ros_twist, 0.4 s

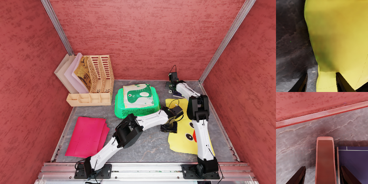R 633 -249 35, 61 -16 -78, -25 -97 1, 56. L 228 -173 21, -9 -31 -94, -23 -92 33, 47. Camera -54 59 797, 63 -1 -77, 0 -100 1

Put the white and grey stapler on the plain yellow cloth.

right_twist: {linear: {x: 0.000, y: -0.001, z: 0.003}, angular: {x: 0.00, y: 0.00, z: 0.00}}
right_gripper: {position: 0.023}
left_twist: {linear: {x: 0.002, y: -0.004, z: 0.003}, angular: {x: -0.01, y: 0.00, z: 0.01}}
left_gripper: {position: 0.000}
